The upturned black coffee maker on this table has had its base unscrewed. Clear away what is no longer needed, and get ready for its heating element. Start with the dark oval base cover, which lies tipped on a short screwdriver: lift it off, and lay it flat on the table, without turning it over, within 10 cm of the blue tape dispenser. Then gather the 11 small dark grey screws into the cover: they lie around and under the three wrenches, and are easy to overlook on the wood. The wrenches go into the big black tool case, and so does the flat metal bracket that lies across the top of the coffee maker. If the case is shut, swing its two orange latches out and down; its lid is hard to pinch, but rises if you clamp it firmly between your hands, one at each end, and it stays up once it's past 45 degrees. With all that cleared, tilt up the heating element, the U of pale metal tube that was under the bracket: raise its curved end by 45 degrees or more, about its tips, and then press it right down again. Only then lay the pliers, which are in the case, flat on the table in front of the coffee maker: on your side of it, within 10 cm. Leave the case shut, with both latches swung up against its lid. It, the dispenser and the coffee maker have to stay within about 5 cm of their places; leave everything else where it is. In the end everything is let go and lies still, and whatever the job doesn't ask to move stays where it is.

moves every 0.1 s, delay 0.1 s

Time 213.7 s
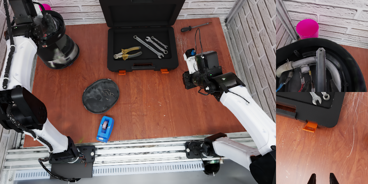C570 R556674336482583553595501531018 L404650389480561576597502524024

L500502500
R501499502 L500502500
R501499502
R501499501
hold
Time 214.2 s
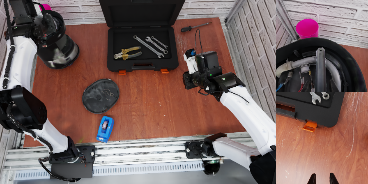C570 R556674336483583553595500531018 L404650389480561576597502524024

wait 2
L500501500500500500495
L500501500500500500495
L500501500500500500490
L500501500500500500490
L500500500500500500492
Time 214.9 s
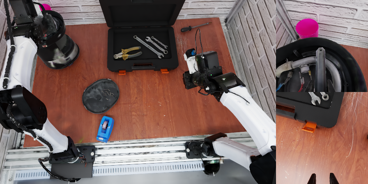C570 R557674337483583553595500530018 L404651389480561576597502524015

L500501500500500500493
L500500500500500500495
L500500500500500500495
L500501500500500500505
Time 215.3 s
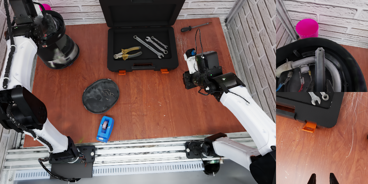C570 R557674337483583553595500530018 L404651389480561576597502524014

hold
hold
hold
hold
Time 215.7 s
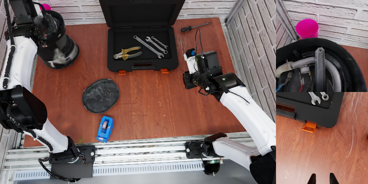C570 R557674337483583553595500530018 L404651389480561577597502524014

L501491496497500500500
L502481493495500500500
L523467488495503500500
L543456485496506501500
L568462481497513501500
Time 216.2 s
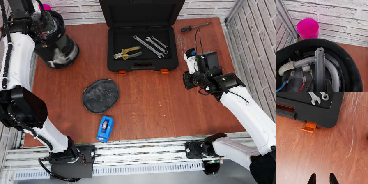C570 R557674337483583553595500530018 L405646388481564574597502523014

L585471479496520501500
L586488480497525501500
L582492482499528501500
L576503490504531501500
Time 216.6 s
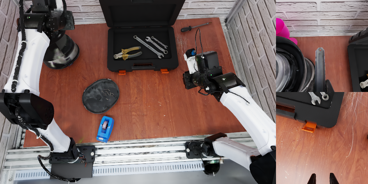C570 R557674337483583553595500530018 L432644386497569573600503501014

L571516496506533501500
L565528504509535500500
L561531511512536499500
L559535519515535499500
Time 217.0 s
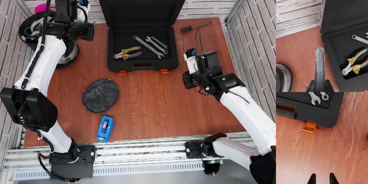C570 R557674337483583553595500530018 L452657384519571568595503470014

L560542523516535499500
L560547530515532499500
L560545534515530499500
L555536540514522499500
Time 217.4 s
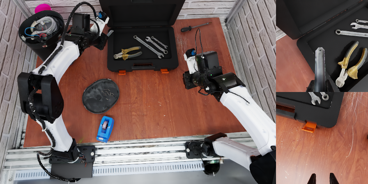C570 R557674337483583553595500530018 L466679390539568562582505443014

L549526544513515498500
L540512541513509497500
L533506534512505497500
L523505523509503497500
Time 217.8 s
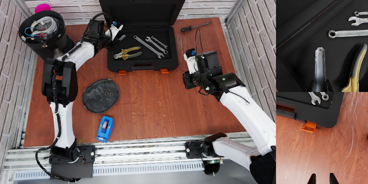C570 R557674337483583553595500530018 L477698400547566559573508432014

L518505517507503497500
L514504513506502498500
L513502511505502498500
L513497509506502498500
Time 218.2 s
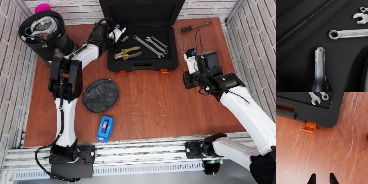C570 R557674337483583553595500530018 L480705404548565559572509432014

L513495509506502498500
L512494507505502498500
L511497506504502498500
L510498505503501499500
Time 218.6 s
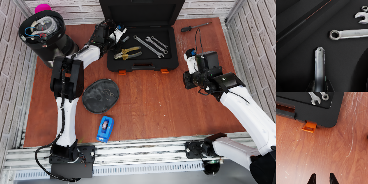C570 R557674337483583553595500530018 L480707405549563561572510432014

L509499504
L509499502
L508499502
L507499502
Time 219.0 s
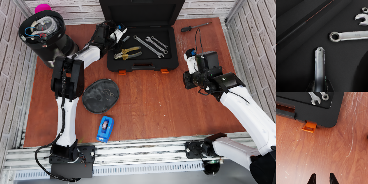C570 R557674337483583553595500530018 L481707405549562562572511432014

L507499502
L507499502
L507499501
L505498501
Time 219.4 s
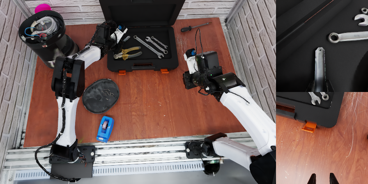C570 R557674337483583553595500530018 L482707406549561562572511431014

L502497502
L499497502
L499496502
L499497501
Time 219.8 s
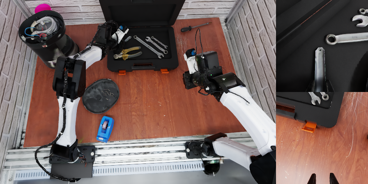C570 R557674337483583553595500530018 L483708406550561561571511431014

L499497501
L499497501
L500497500
L500497500
L500498500
L500497500
L500497500
L500498500
L500498500
L500498500
L500498500
L500498500
L500498500
L500498500
L500498500500500500514
L500498500500500500513
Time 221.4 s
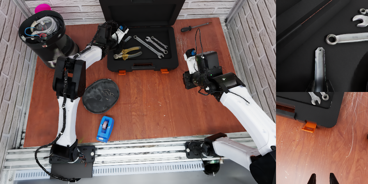C570 R557674337483583553595500530018 L483708406550561561571511431016

L500498500500500500509
hold
hold
hold
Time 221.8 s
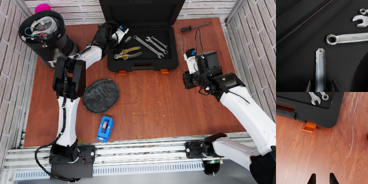C570 R557674337483583553595500530018 L483708406550561561571511431026

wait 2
L498488496499501500500
L495478492498501500500
L487457483
L480437476
L466433463498497500500
